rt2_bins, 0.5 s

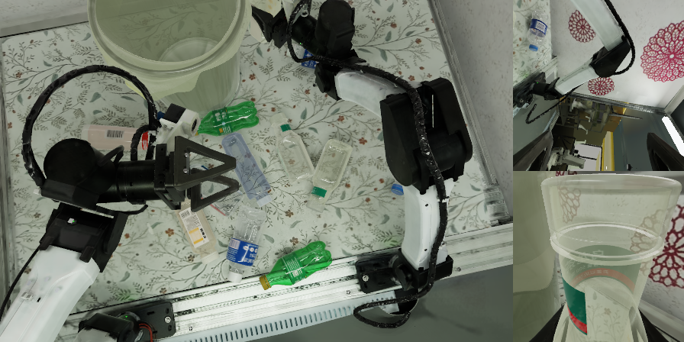R 610 -115 156, 79 61 -5, 61 -79 4, 59. L 230 18 311, -14 -99 -3, 18 -5 98, 87. Camera 149 -9 771, 17 -3 -98, -20 -98 0

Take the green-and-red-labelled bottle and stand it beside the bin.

0 132 130 107 129 131 126 125 128 128 128 128 128 128 18
